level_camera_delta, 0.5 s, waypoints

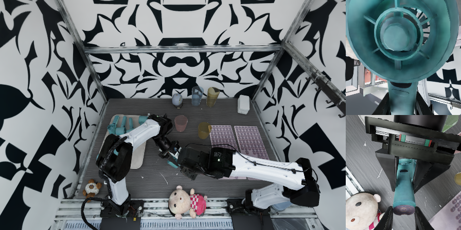R 56 678 263, -33 86 39, 55 -16 82, 27. L 32 722 290, 63 54 -56, 69 -5 72, 31. Camera 887, 0 78 62, 100 0 0

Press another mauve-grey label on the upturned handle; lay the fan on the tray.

R499498501500500501493 L500500500500500500487
